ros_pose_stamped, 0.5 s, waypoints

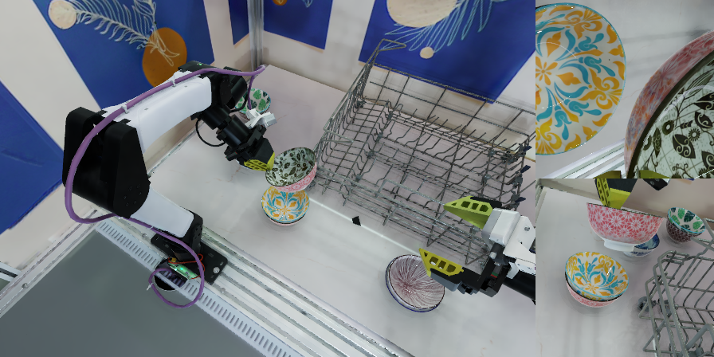R 176 -125 300, 17 95 -27, 94 -8 32, 76. L 219 209 183, 10 -72 -69, 10 -68 72, 4. Camera -119 -10 707, 48 31 -82, 54 -84 -1
right_pose: {position: {x: 0.1762, y: -0.1251, z: 0.2997}, orientation: {x: -0.517, y: -0.606, z: -0.523, w: 0.304}}
right_gripper: {position: 0.0758}
left_pose: {position: {x: 0.2189, y: 0.2086, z: 0.1830}, orientation: {x: 0.917, y: 0.066, z: 0.025, w: 0.392}}
left_gripper: {position: 0.0040}

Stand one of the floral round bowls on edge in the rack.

right_pose: {position: {x: 0.1717, y: -0.1220, z: 0.3112}, orientation: {x: -0.500, y: -0.603, z: -0.537, w: 0.314}}
right_gripper: {position: 0.0748}
left_pose: {position: {x: 0.2019, y: 0.1302, z: 0.2189}, orientation: {x: 0.843, y: 0.099, z: 0.038, w: 0.527}}
left_gripper: {position: 0.0000}
